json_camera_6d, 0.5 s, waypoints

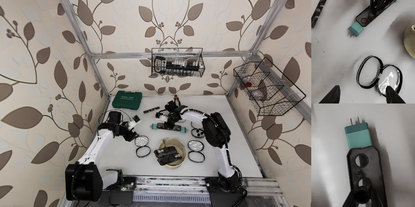R 74 169 968, -38 53 76, 32 -70 64, 20. L -134 184 831, 52 25 82, 59 58 -56, 62. Camera 887, -4 -66 -75
{"right": {"position": [0.074, 0.169, 0.968], "rotation": [-0.871, -0.482, -0.096, 0.317, -0.700, 0.640], "gripper": 0.020}, "left": {"position": [-0.134, 0.184, 0.831], "rotation": [0.613, -0.775, -0.153, 0.595, 0.580, -0.556], "gripper": 0.062}}

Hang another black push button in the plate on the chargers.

{"right": {"position": [0.068, 0.161, 0.968], "rotation": [-0.864, -0.488, -0.121, 0.318, -0.717, 0.620], "gripper": 0.016}, "left": {"position": [-0.133, 0.184, 0.830], "rotation": [0.610, -0.778, -0.149, 0.598, 0.576, -0.558], "gripper": 0.063}}
